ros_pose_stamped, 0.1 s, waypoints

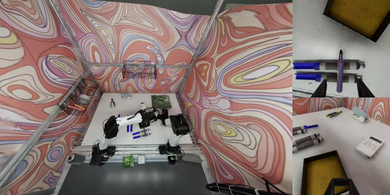R 338 -135 83, 46 83 -32, 87 -49 -2, 24. L 199 -60 94, 11 2 -99, 29 -96 1, 45. Camera -135 -55 921, 66 -3 -75, -2 -100 3
right_pose: {position: {x: 0.3382, y: -0.1347, z: 0.0830}, orientation: {x: -0.704, y: -0.405, z: -0.499, w: 0.303}}
right_gripper: {position: 0.0236}
left_pose: {position: {x: 0.1991, y: -0.0598, z: 0.0935}, orientation: {x: -0.988, y: -0.145, z: -0.054, w: 0.002}}
left_gripper: {position: 0.0446}

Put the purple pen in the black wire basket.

right_pose: {position: {x: 0.3388, y: -0.1349, z: 0.0838}, orientation: {x: -0.702, y: -0.405, z: -0.498, w: 0.307}}
right_gripper: {position: 0.0000}
left_pose: {position: {x: 0.1915, y: -0.0628, z: 0.0864}, orientation: {x: -0.990, y: -0.133, z: -0.044, w: 0.013}}
left_gripper: {position: 0.0451}
